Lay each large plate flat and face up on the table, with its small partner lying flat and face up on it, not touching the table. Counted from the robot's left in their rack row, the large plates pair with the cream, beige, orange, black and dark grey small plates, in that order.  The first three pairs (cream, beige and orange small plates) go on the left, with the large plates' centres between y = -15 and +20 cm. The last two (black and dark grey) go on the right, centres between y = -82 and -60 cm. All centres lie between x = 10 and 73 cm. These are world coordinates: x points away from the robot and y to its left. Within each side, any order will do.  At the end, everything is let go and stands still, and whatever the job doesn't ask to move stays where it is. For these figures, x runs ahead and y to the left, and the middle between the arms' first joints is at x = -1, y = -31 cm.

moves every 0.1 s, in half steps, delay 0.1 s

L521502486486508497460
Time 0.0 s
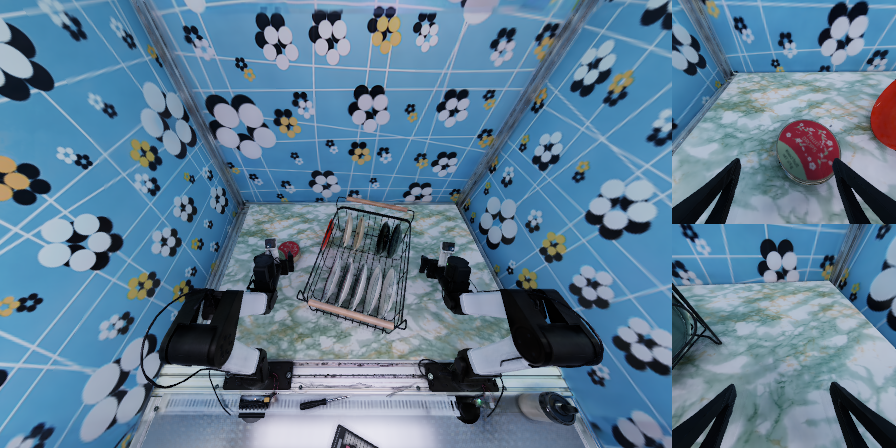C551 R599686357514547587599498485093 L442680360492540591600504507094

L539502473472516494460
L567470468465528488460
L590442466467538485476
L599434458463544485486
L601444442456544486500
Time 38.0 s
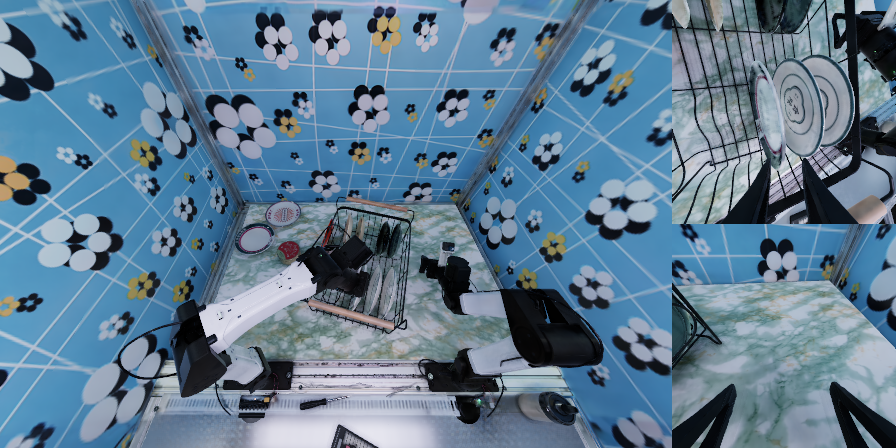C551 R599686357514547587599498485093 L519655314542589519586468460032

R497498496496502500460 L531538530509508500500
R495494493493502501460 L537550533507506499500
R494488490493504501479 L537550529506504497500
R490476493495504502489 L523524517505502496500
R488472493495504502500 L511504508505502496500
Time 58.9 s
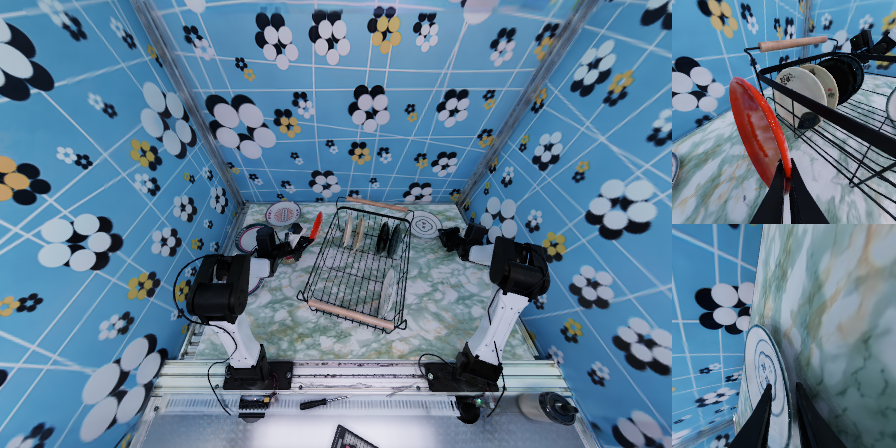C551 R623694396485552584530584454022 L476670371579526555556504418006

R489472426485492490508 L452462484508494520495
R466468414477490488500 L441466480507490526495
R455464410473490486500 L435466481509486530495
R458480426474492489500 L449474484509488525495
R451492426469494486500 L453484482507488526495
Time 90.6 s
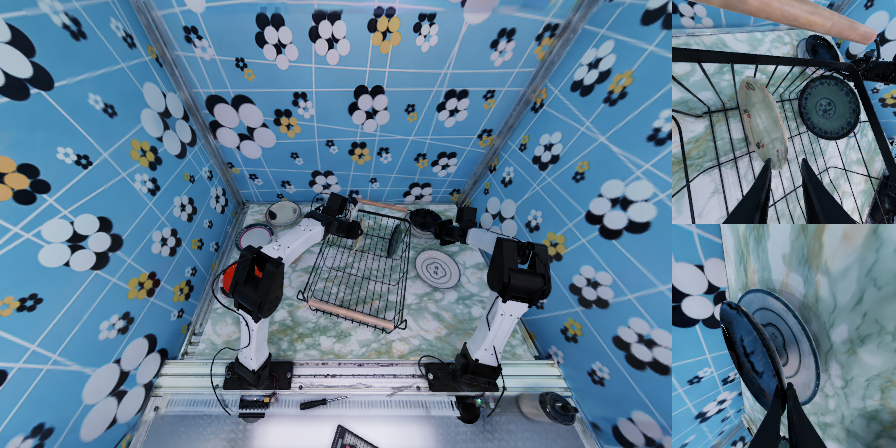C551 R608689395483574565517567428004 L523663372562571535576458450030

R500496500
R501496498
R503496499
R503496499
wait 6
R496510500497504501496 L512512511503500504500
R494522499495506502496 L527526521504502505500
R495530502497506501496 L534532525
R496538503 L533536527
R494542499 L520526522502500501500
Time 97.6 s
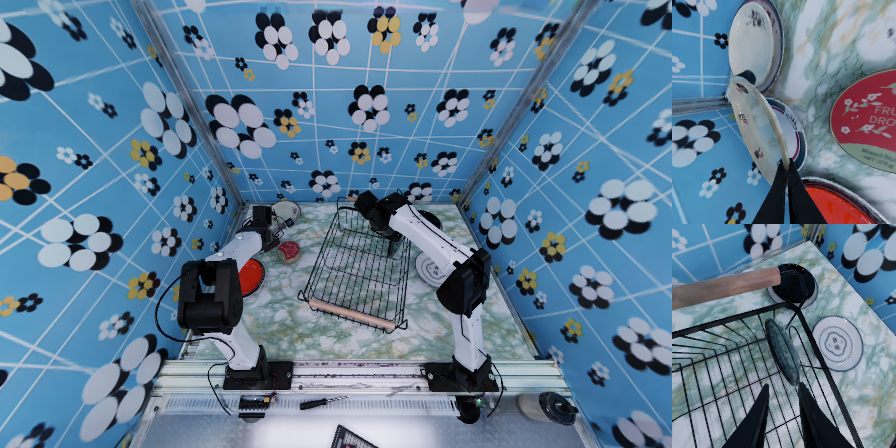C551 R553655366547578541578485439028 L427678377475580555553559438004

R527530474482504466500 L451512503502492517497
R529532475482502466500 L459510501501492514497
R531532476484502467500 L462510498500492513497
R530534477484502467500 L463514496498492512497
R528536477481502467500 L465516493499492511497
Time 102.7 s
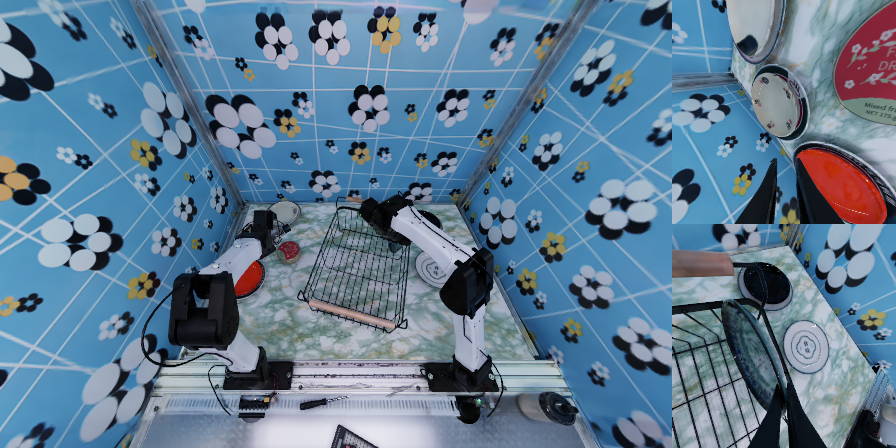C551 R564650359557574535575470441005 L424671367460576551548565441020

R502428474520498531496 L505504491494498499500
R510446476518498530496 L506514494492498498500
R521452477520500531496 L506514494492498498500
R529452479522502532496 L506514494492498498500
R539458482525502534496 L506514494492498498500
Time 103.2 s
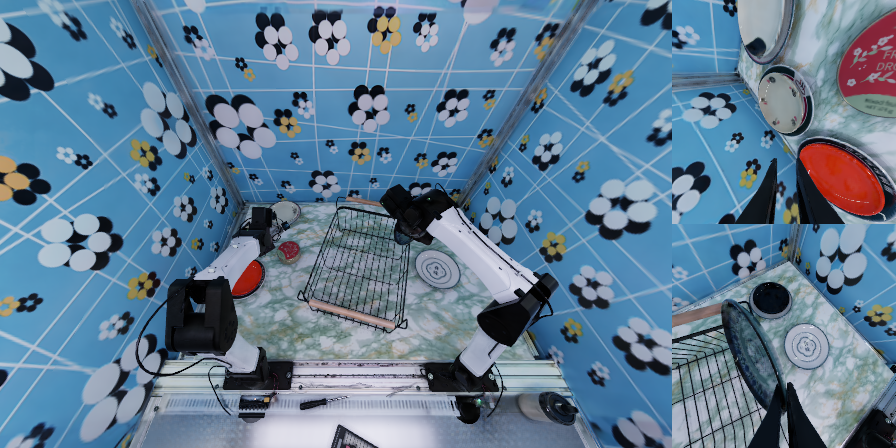C551 R569633352544576547578493438005 L424668366460575552548566442020

R544468485526502536496 L506514494492498498500
R541482490525500534496 L505514496492498498500
R540496496525502534496 L503514495491498500500
R538508500527504535496 L500516496493498501500
R542518502529504536496 L500514496493500501500
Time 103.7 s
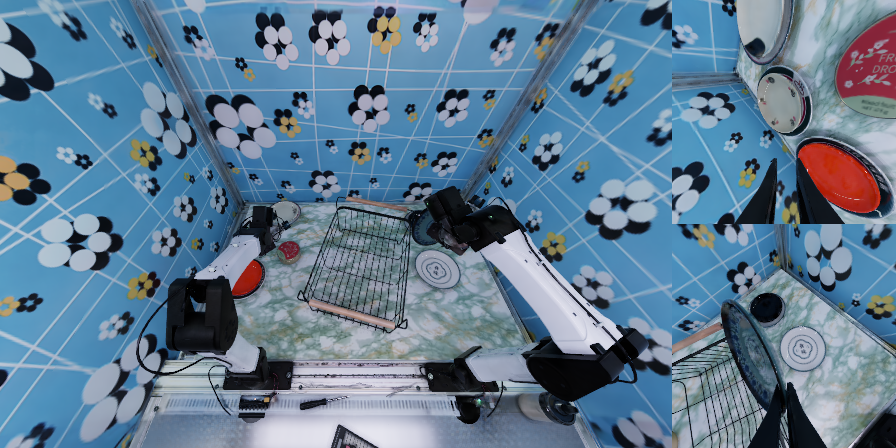C551 R586629342535576555572516433005 L425668366460577550549564441020

R535530507528506537496 L499508497
R526538516530504541496
R517544523530504541496
R509554530529502543496
R502554535529498543496
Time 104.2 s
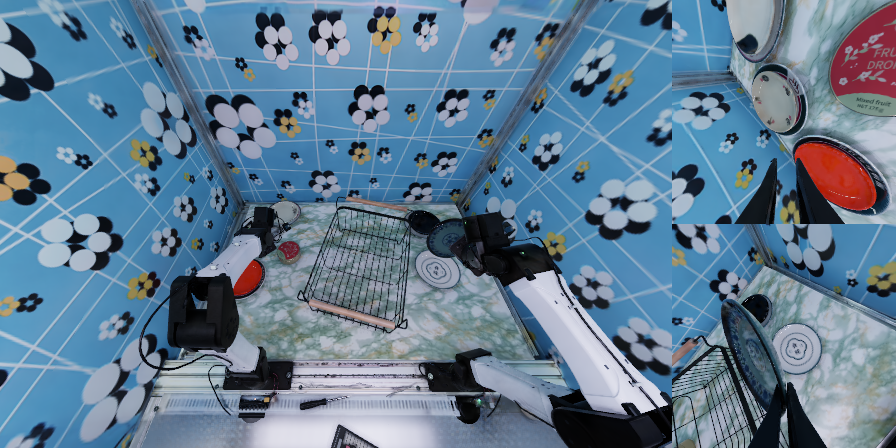C551 R599641335528577558559533427005 L425669366460578548549563440020

R497554539531498544496
R494552545530496545496
R491550547531494544496
R490548549531492544496
R488548548529492543496
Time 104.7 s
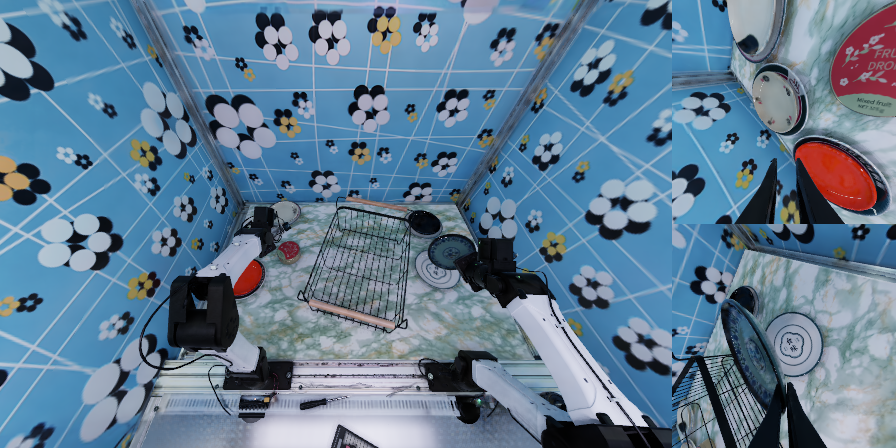C551 R604660333516579559544548424005 L425669366460578548549563440020

R488546548530492541496
R488544548529492540496
R491546547527494539496
R491544547524494535496
R492536545524492531496
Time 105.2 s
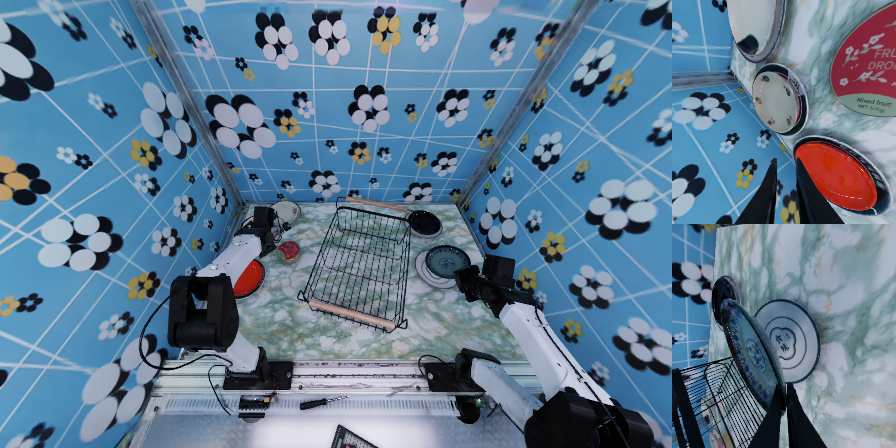C551 R607675332504579561531557424005 L425669366460578548549563440020

R490524544523490526496
R489500546524490519496
R490494544524492519496
R490496540522492518496
R492504532519494519496
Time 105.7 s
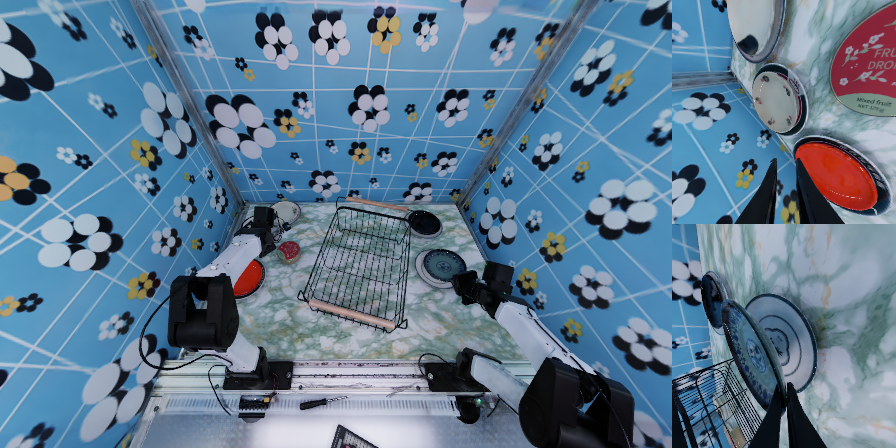C551 R608684333496577563522563425005 L425669366460578548549563439020

R489506528517494518496
R489500530517494518496
R490496531518492517496
R490496531518492517496
R489500528517492516496
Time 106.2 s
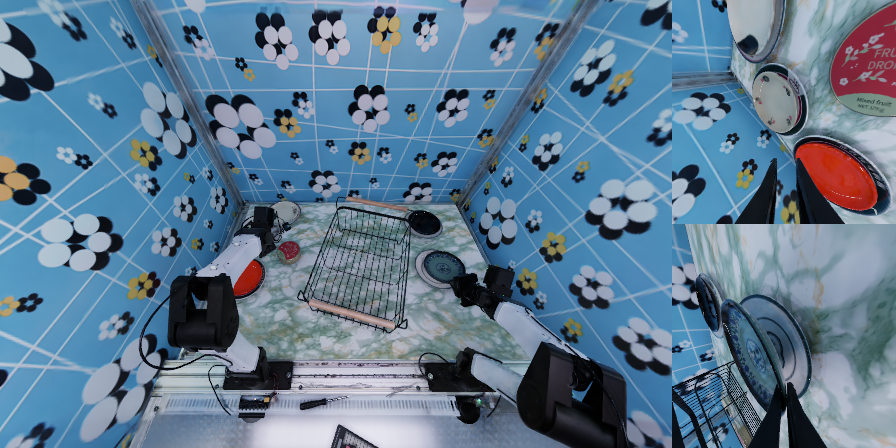C551 R609688333492576564516564425005 L425669366460578548549563439020

R488496527516492513496
R488490527517492511496
R488484527516492508496
R488484527516492508496
R489484526514492507496
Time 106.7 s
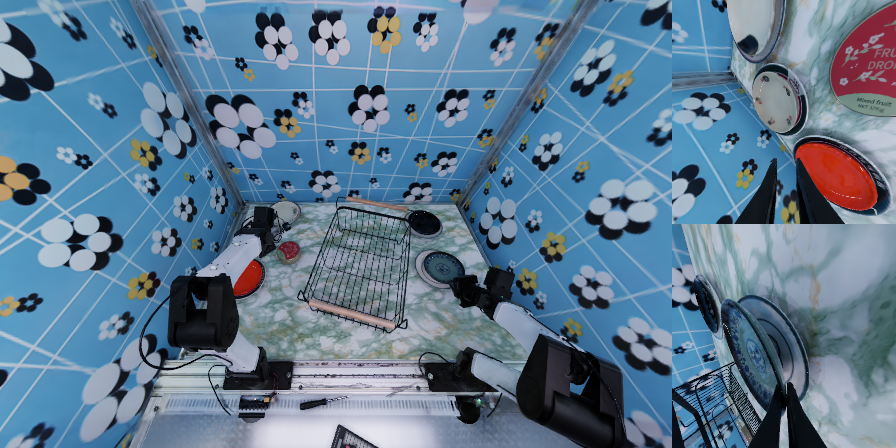C551 R609689333491576565514565426005 L425669366460578548549563439020

R489484526514490507496
R489486521512492507496
R492486519511494506496
R494486515510496503496
R497492510506498501496
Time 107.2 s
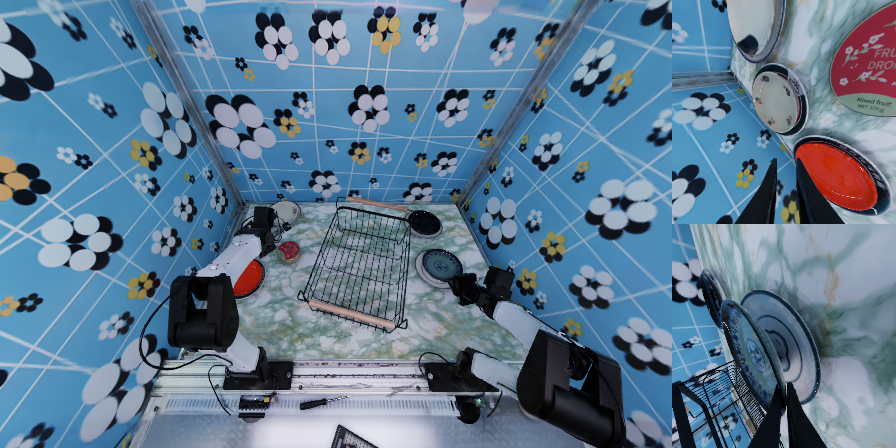C551 R607688336486572568514569429005 L425669366460578548549563439020

R500496504
hold
hold
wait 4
R498520495491498500496
R497540494485496499496
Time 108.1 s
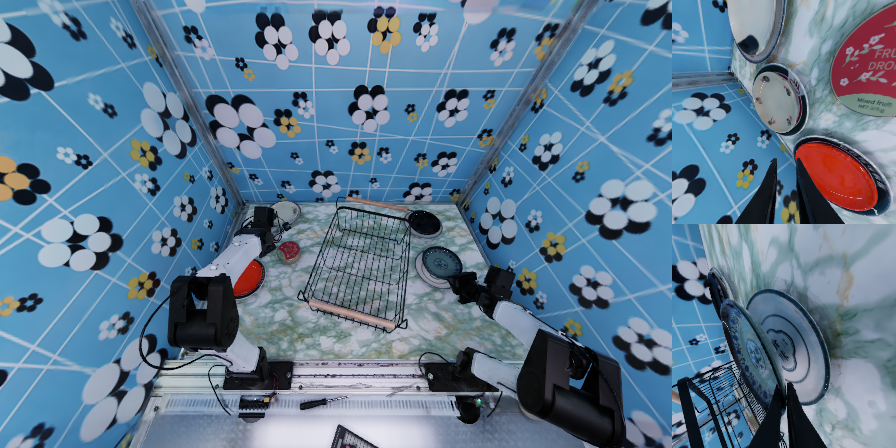C551 R607687337485571569514571431005 L425669366460578548549563440020

R498542499490496497496
R502530508498498495496
R505514507504498493496
R502510501501498494496
R497506496497498496516
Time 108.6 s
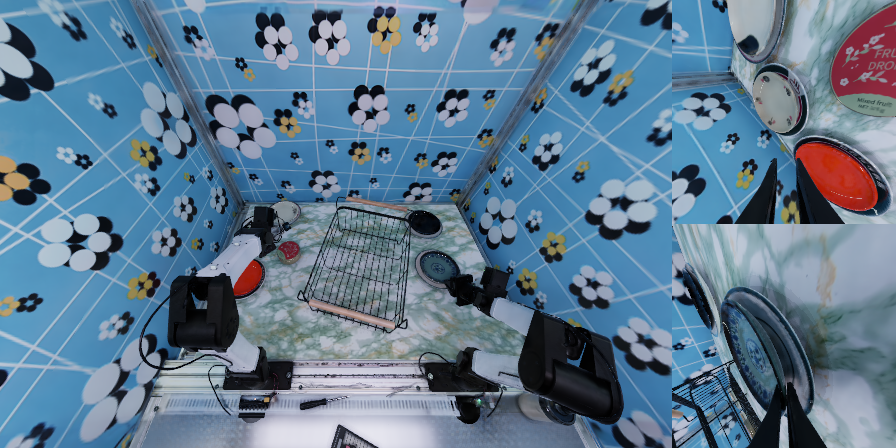C551 R607694336483574565512567427005 L425669366460578548549563440020

R497504494497498496516
R496502498497498496513
R496498503
R497498489
R500496475497496496500
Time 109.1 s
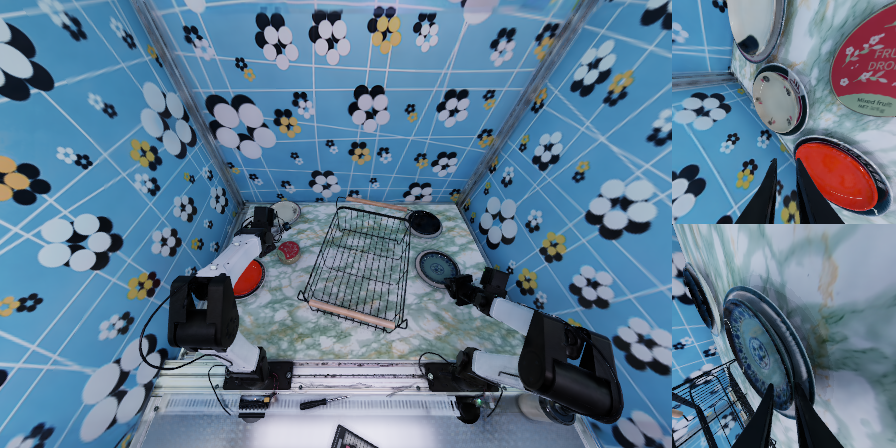C551 R606694336483574565513567427019 L425669366460578548549563440020

R497486446491494500500
R490482420486490504500
R486480402474490507500
R480484392460490508500
R480450419475490514500
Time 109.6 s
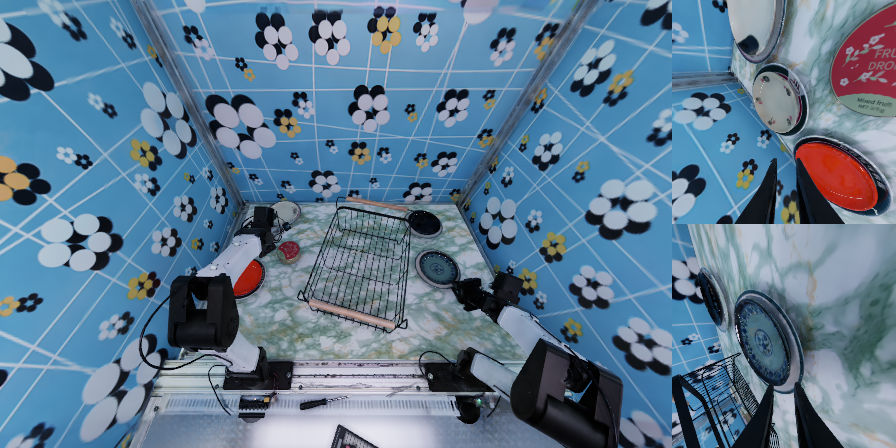C551 R608687327484576563514565426019 L425669366460578548549563440020

R484410449496494516500
R495402470506496506500
R500412479504498497500
R493454483
R490484481492498502500
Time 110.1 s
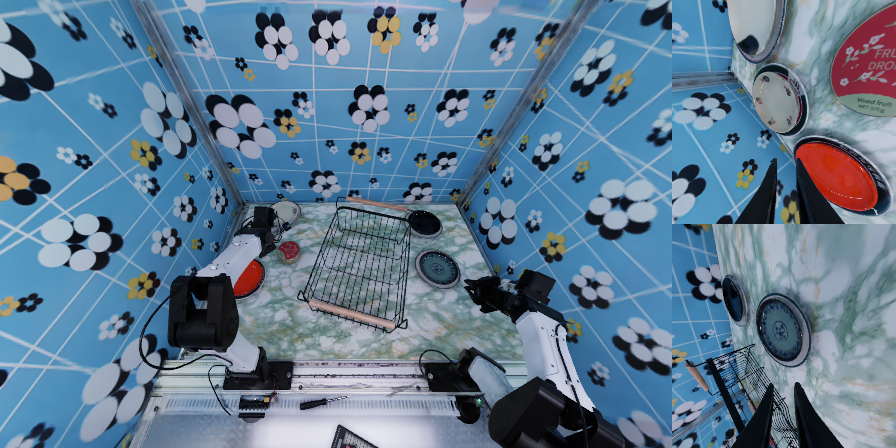C551 R611670324485572568515569429019 L425669366460578548549563440020

R489506478489498503500
R490506481490498502500
R491504484493498501500
R492502485493498501500
R495502488
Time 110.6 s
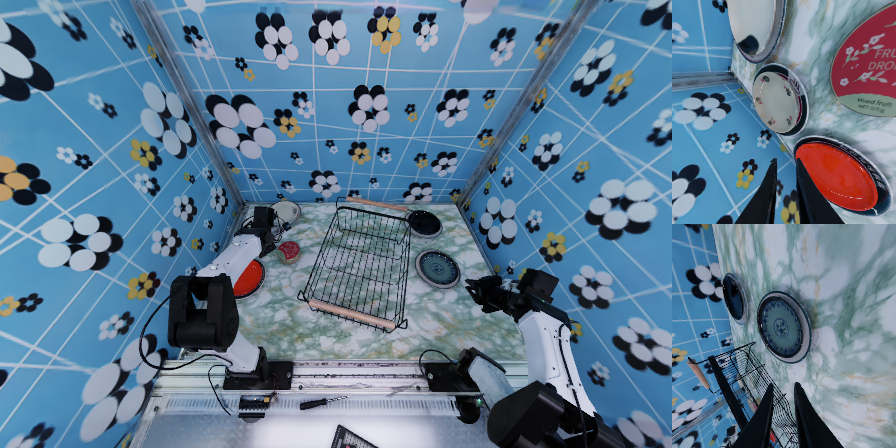C551 R610669323484574566514568428019 L425669366460578548549563440020

R498500492
hold
hold
hold
hold
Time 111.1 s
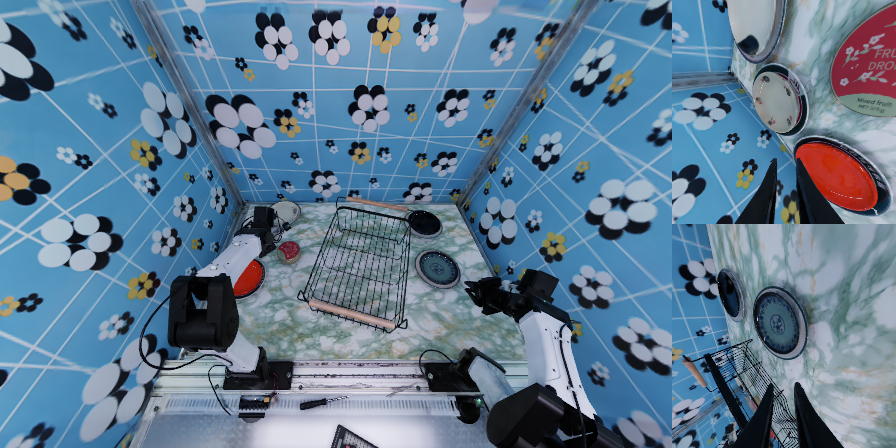C551 R610669322483575564515566427019 L425669366460578548549563440020

hold
hold
hold
hold
hold
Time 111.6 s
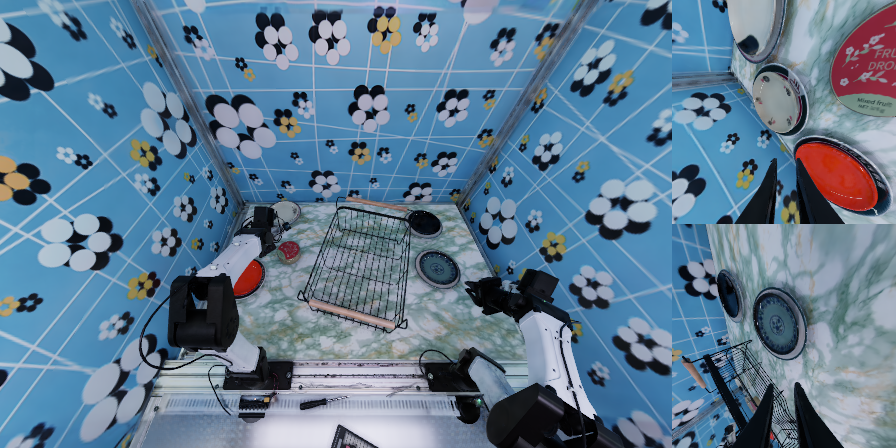C551 R610669322484575564515566426019 L425669366460578548549563440020

hold
hold
hold
hold
hold
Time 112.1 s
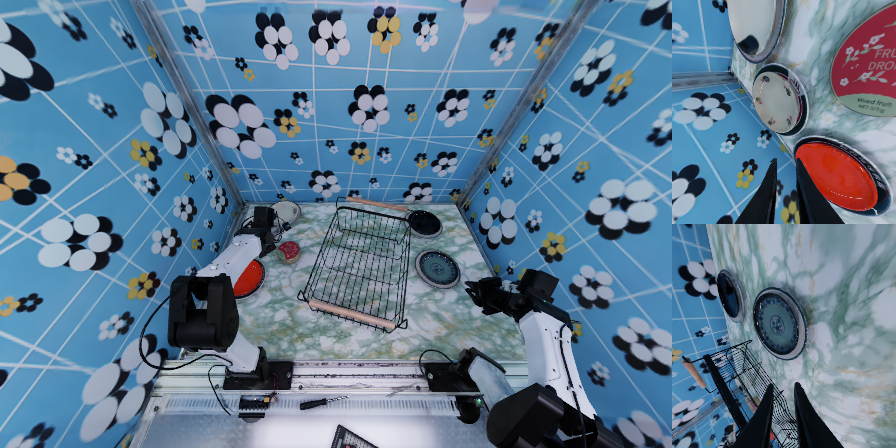C551 R610669322484575564515566426019 L425669366460578548549563440020

hold
hold
hold
hold
hold
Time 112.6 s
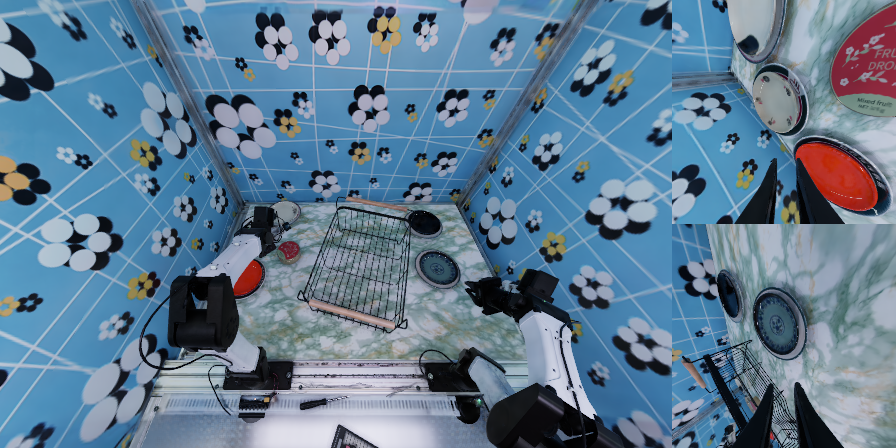C551 R610669322484575564515566426019 L425669366460578548549563440020

done
